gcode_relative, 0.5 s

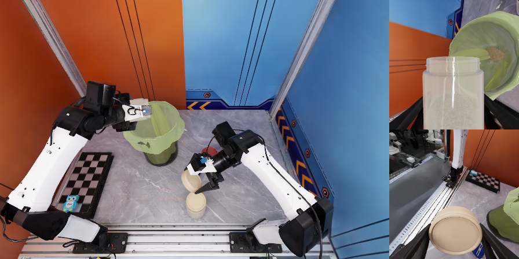R 149 -59 278, -30 79 -53, 90 41 11, 83. L 380 171 377, 77 -20 -61, -64 -12 -76, 83. Camera -117 -61 868, 64 -1 -77, 0 -100 0

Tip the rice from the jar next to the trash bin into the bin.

T1 G91 G1 X0.0 Y0.0 Z0.0 A0.0 B0.0 C0.0 S72.7
T2 G91 G1 X34.4 Y-0.7 Z-3.6 A19.2 B1.2 C-4.1 S73.0
